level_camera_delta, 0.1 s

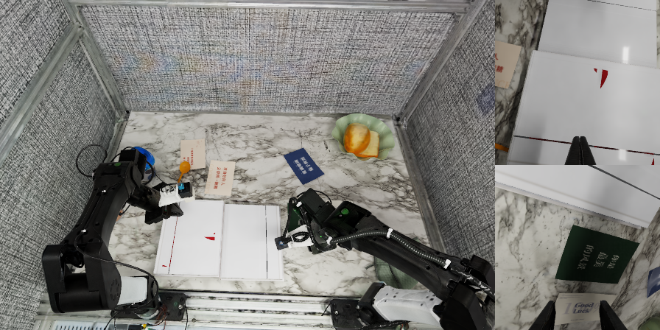R 178 821 313, -6 96 28, -27 -29 92, 38. L -197 783 363, 55 83 3, 13 -4 -99, 0. Camera 933, 0 83 56, 100 0 0

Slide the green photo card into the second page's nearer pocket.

R496507503499507501502 L543500517501498496500
